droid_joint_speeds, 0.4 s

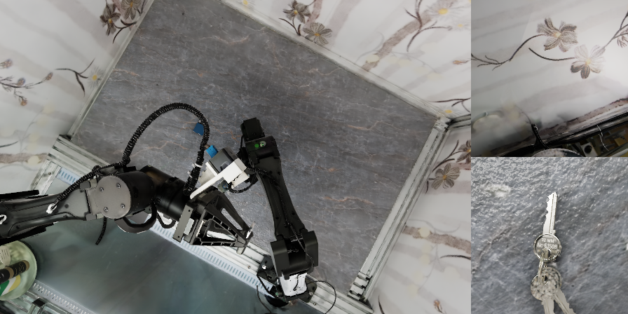R joints 43 128 105 -77 -19 -117, 239 6 61, -36 11 -93, 35 93 -3, 26. L joints -48 67 74 7 38 -84, 151 -30 509, 4 -98 18, -30 16 94, 31. Camera 234 31 920, 5 2 -100, 48 -87 1

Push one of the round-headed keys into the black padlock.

[0.00, 0.00, 0.00, 0.00, -0.01, -0.01, 0.72, 0.00, 0.00, 0.00, 0.00, 0.00, 0.00, 0.80]
